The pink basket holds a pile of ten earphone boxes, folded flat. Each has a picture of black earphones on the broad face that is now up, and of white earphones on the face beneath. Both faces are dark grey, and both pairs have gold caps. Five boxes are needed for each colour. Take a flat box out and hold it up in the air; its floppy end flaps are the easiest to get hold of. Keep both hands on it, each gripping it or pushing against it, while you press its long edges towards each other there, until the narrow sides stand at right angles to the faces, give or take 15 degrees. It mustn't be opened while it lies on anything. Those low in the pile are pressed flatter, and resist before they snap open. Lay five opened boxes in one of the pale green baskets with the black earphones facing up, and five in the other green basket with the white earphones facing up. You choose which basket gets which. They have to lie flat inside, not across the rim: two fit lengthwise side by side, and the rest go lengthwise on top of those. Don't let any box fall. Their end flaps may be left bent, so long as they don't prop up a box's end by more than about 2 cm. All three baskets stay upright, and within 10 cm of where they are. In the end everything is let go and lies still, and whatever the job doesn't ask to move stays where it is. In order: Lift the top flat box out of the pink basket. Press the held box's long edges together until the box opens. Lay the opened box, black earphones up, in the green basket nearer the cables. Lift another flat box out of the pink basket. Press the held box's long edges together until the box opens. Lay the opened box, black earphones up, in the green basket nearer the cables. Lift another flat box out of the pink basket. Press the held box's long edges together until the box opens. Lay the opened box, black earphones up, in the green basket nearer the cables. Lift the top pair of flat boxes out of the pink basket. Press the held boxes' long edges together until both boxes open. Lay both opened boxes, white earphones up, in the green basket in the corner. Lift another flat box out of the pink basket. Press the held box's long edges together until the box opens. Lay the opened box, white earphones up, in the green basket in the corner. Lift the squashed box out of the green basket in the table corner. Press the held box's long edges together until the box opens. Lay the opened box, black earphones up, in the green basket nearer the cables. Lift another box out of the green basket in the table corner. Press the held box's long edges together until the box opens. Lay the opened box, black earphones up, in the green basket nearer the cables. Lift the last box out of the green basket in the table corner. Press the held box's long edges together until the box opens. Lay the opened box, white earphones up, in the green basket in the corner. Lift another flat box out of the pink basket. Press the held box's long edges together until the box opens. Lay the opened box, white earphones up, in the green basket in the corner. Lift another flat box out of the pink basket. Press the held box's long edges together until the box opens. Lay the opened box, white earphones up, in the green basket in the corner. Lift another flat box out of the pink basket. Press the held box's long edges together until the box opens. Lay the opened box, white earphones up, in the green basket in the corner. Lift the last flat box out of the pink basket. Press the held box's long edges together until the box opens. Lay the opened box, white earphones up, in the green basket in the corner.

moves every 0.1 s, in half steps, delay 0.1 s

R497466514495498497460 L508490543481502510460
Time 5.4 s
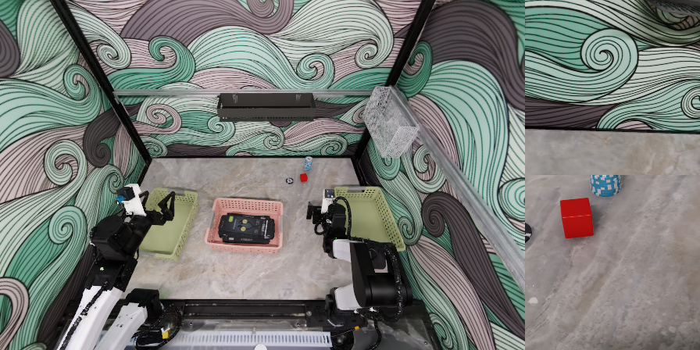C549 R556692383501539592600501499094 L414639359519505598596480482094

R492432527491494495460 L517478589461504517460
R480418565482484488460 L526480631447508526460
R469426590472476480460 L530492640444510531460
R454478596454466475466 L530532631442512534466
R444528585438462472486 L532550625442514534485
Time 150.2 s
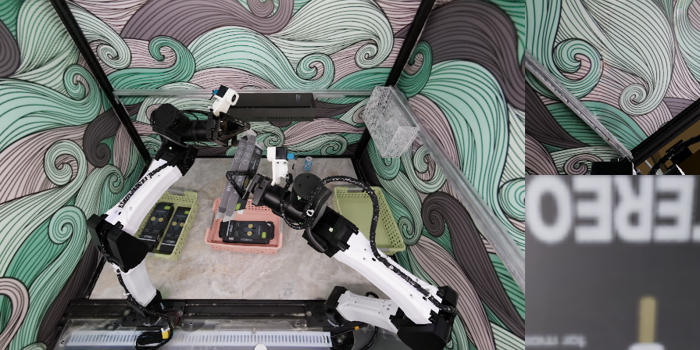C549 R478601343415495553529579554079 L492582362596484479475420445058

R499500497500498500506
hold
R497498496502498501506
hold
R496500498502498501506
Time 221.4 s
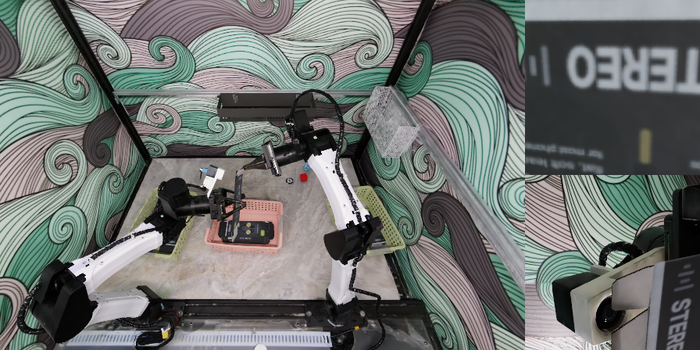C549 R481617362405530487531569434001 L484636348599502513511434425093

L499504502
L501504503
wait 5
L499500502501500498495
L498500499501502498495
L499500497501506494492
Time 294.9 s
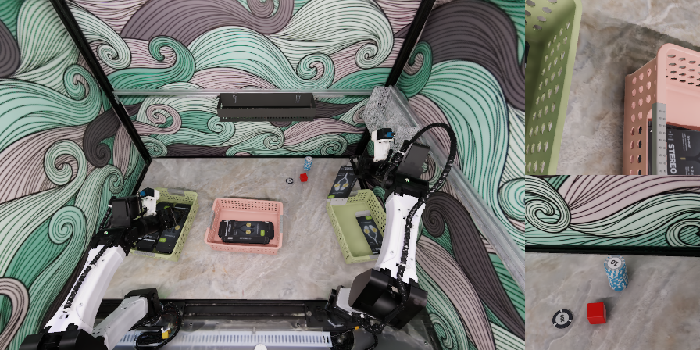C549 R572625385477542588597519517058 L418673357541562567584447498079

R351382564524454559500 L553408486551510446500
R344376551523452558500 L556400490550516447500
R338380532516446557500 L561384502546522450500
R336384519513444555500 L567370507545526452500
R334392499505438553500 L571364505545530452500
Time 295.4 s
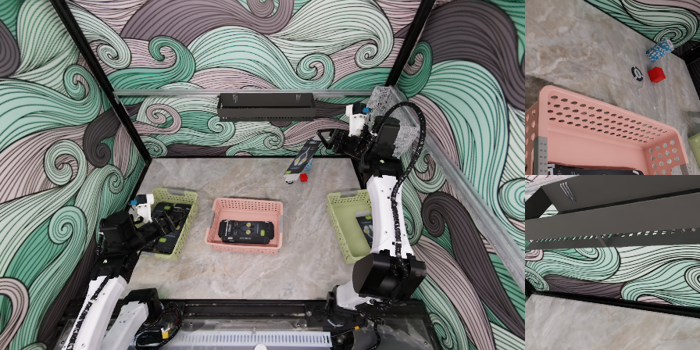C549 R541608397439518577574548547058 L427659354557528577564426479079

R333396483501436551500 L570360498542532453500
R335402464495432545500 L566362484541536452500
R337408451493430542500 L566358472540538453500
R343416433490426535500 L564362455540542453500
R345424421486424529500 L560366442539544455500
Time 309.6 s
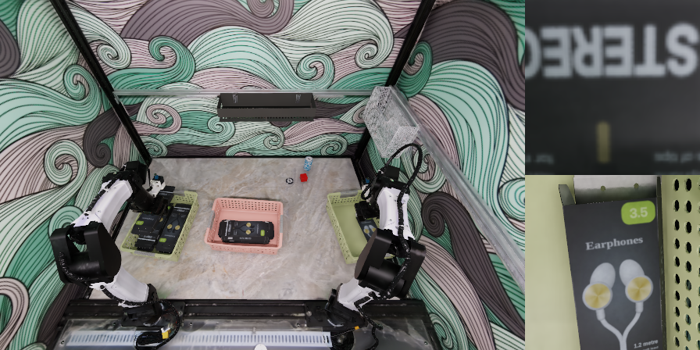C549 R598682360524595519597475504083 L393687368502599516599500486070

R498496504
R500496504
R501496503
R501496503
R501496503
R501496503
R501496503
R501496503
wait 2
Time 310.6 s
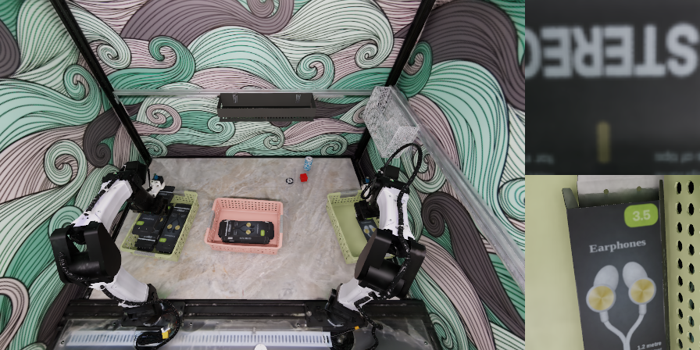C549 R598682361524595520597475504083 L393687368503599516599499487070

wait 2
R499524536501494514494 L500518500
R494546572502490529494 L500536500
R491572598504486539488 L499548502
R488584601505486544488 L498550508
R488586576508488534488 L497544514505502503500
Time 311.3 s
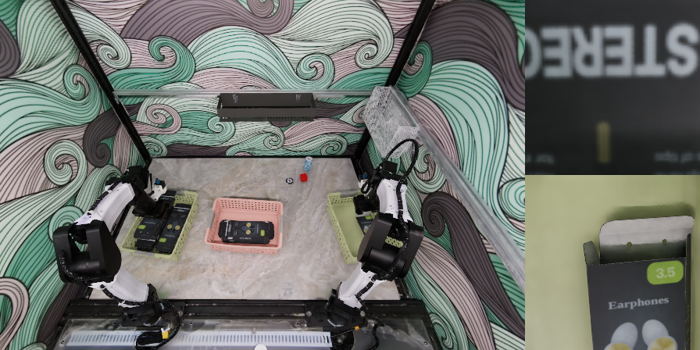C549 R597689372511597520599488508071 L393693366503599513599498487070

R491582557509490525488 L497542514508502502500
R494576531508494514488 L496534516508502502500
R498578517507496508488 L497530514506502501500
R499570502503498506488 L496526516506500501500
R501560498503498504488 L498524512
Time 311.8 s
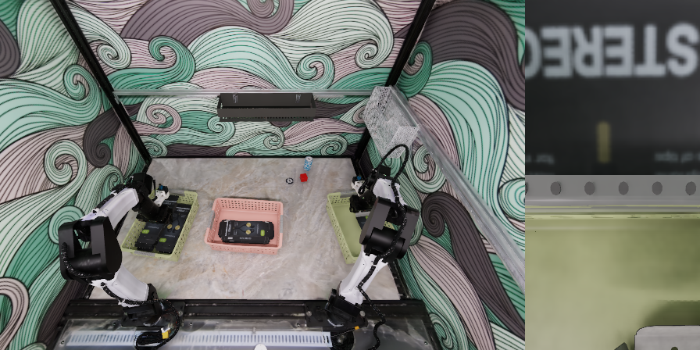C549 R595704380498597523599500512048 L393701366503599513599498487070

R504546497504498502488 L499522511
R503538495502498501488 L499520511
R503536490501498503492 L499512511
R504536489 L498506508
R502534488 L498502508
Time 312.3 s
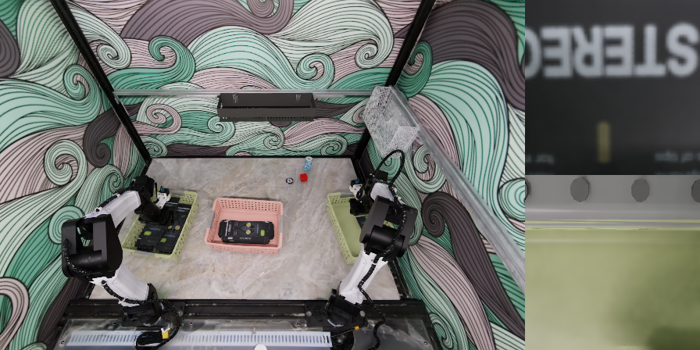C549 R596709381498597525599499512030 L393705367503599514599499487070

R500530488 L499500506
R499524490 L500500504
R498522487
R498522487495500504500
R496522486495500504500
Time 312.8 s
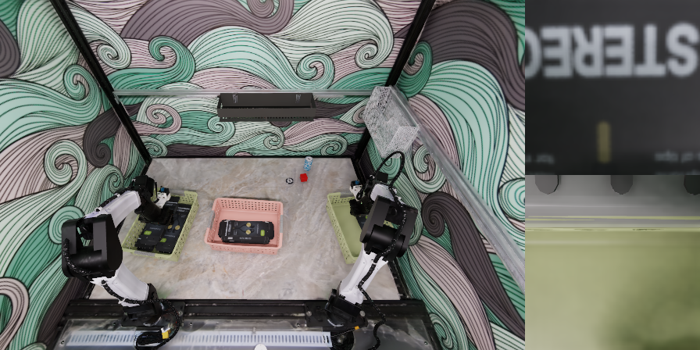C549 R596710381498597525599499512029 L393705367503599515599499487070

R498520487
R499514490
R499504497
hold
hold
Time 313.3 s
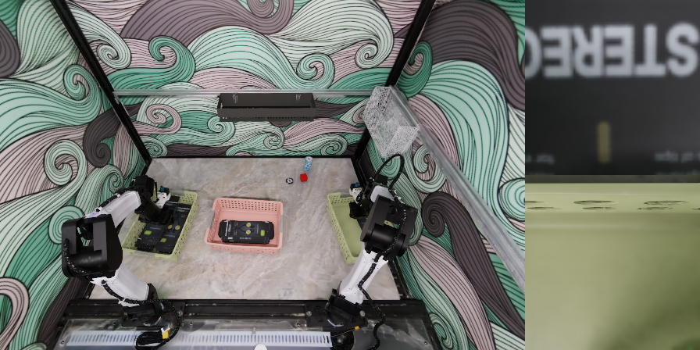C549 R596713379496597523599501512029 L393705367503599516599499487070

hold
R489500499 L500500500499502502514
R477498496 L500500500499502502510
R471498491501496503500 L500500500499502502506
R468494484500492504500
R459492475498486508500
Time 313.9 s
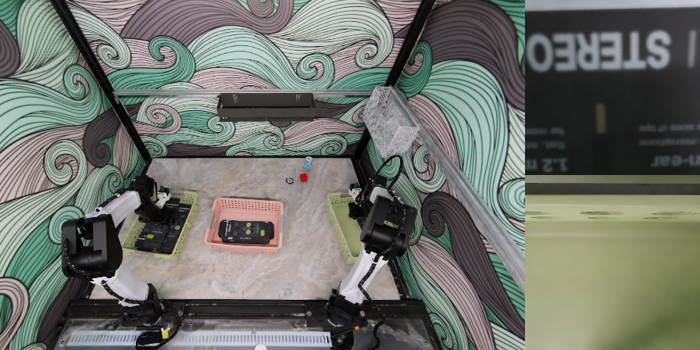C549 R595714380496597525599501513029 L393705367503599516599499487081

R452490467495480509500
R448488462495476509500
R445488456494476511500
R446490452493476512500
R447492450492476514500
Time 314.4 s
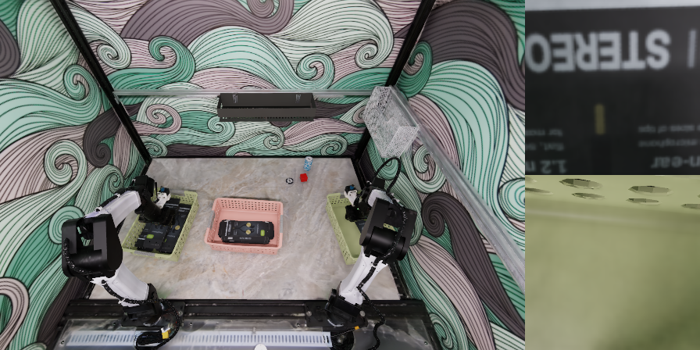C549 R590713377491596527597503523029 L393705367503599515599499487081

R451492452492478514500
R454494452491480513500
R461494455490486510500
R469494460488492509500
R475494466489496508500
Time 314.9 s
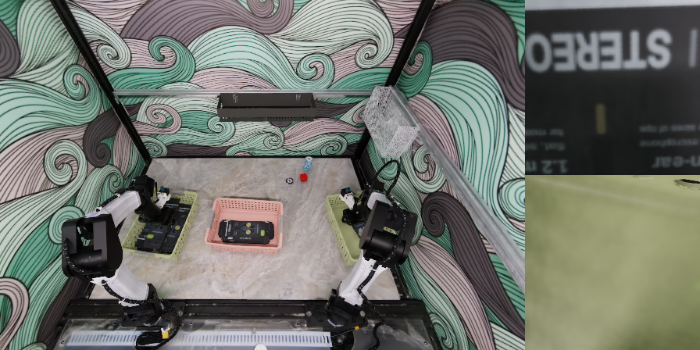C549 R585713374484595526594507534029 L393705367503599515599499486081

R480492471490498506500
R482492474491498504500
R485490478494498503500
R487490482495498502500
R492490489
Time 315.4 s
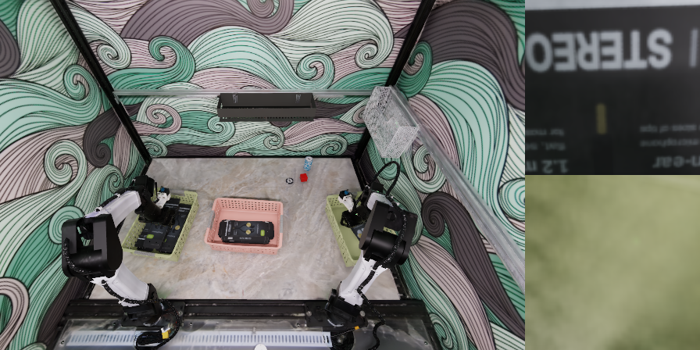C549 R583713370481596522593511534029 L393705367503599515599499486081

R499490502
R504492509
R506494510
R506496510
R506498510
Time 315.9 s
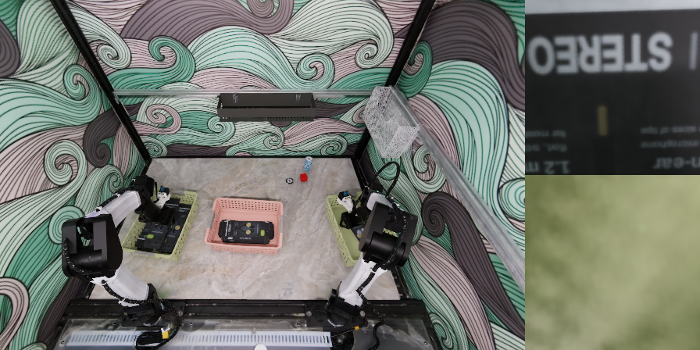C549 R581712368480596520593513535029 L393705368503599516599499486081

R506498510
R504498509
R503498506
R504498505
R504498505
R504498502
hold
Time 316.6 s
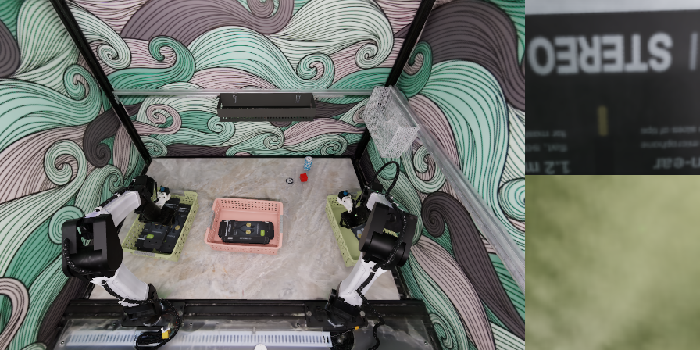C549 R582712369480596521593511535029 L393705368503599516599500486081

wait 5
R502476501
R504452502
R513430493500502496500
R522420478498504492500
R535420453495506484500
R550422439492508477500
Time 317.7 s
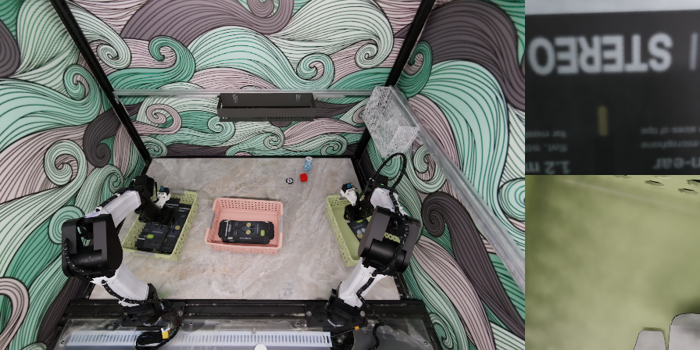C549 R585700371485595526593505535029 L393705368503599516599500486081

R561420431490508472500
R566418429490508469500
R545450447490506481500
R523482462490502490500
R504510477488500498500
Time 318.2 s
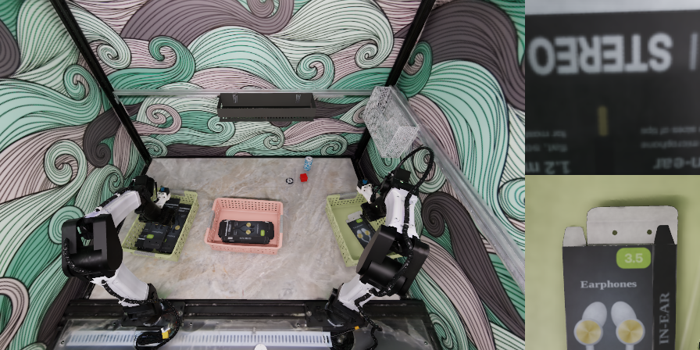C549 R596683362504596528595488530029 L393705368503599516599500486081

R498516483487500502500
R498516487492500502500
R499514490494500503500
R498514495494500503500
R498512495494502503500
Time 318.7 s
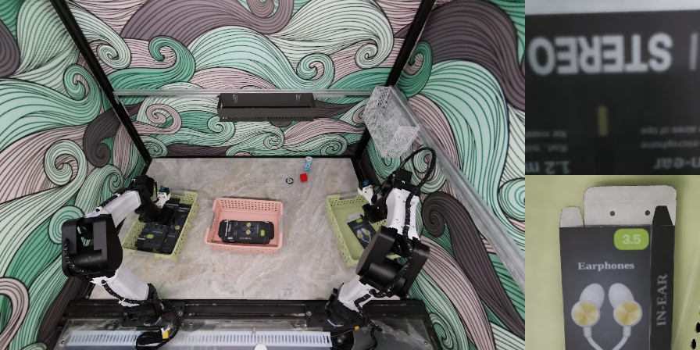C549 R596683360505597525594487530029 L393705368503599516599500486081

R497512496
R501510498
R500506500
hold
hold
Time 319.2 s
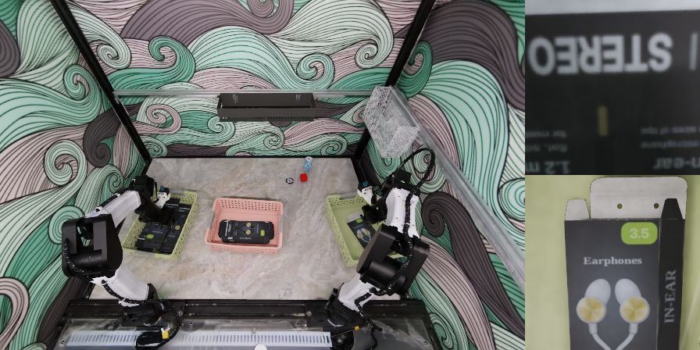C549 R596685360504597522595489531029 L393705368503599516599500486081

hold
R503524540514498503540
R505546578528496507540
R505566610541494509527
R505572628549492511507
R500564624548492508500
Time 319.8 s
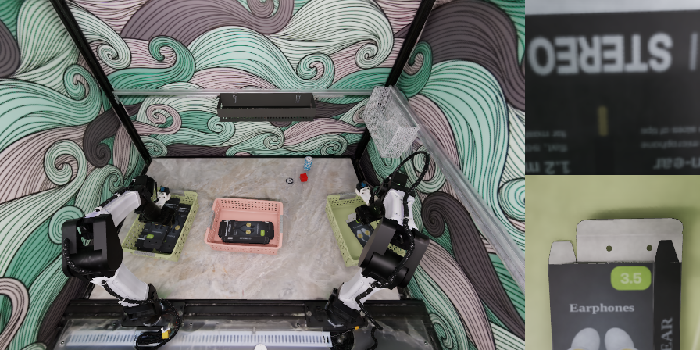C549 R597693367500596529595490530073 L393705368503599516599500486081

R499558614544492506500
R494552586535492503500
R495550563527494501500
R495538543521496500500
R494530531516496500500
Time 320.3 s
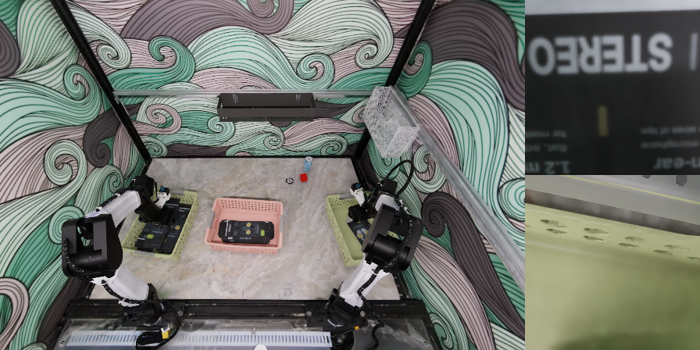C549 R597708380496590544595489531075 L393705368503599516599500486081

R495520522514496499500
R495516518512496500500
R493514512509496500500
R493514512508496502500
R492510510508496502500
